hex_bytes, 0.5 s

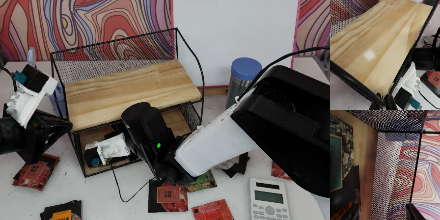R -119 499 439, -55 38 74, -22 -93 31, 51. L -196 384 339, 57 51 64, 75 -1 -66, 4. Camera 572, -1 71 70, 100 2 0

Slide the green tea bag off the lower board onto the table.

89083C9048339FE84B727800800800800802808FE7
